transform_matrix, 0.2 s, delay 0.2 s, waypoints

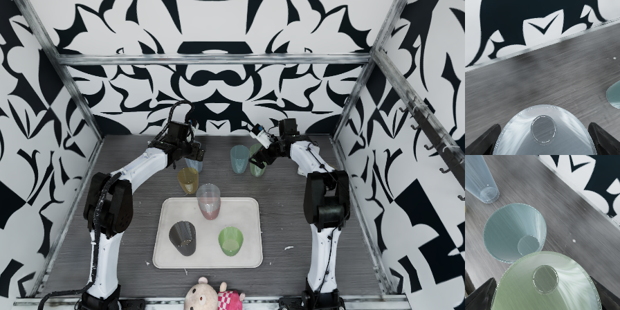R 534 -172 130, 43 56 -71, 79 -61 0, 89. L 562 90 134, 67 -25 -70, -36 -93 0, 89. Camera -110 -50 919, 63 -2 -78, -1 -100 1
right matrix: 0.440 0.789 0.429 0.534 0.560 -0.614 0.556 -0.172 0.702 -0.005 -0.712 0.130; gripper: 0.089
left matrix: 0.650 -0.357 0.671 0.562 -0.250 -0.934 -0.254 0.090 0.717 -0.002 -0.697 0.134; gripper: 0.089

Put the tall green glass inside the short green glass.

right matrix: 0.455 0.768 0.451 0.538 0.560 -0.641 0.525 -0.176 0.692 0.013 -0.722 0.128; gripper: 0.090
left matrix: 0.665 -0.355 0.657 0.558 -0.253 -0.935 -0.249 0.092 0.703 0.000 -0.712 0.127; gripper: 0.090
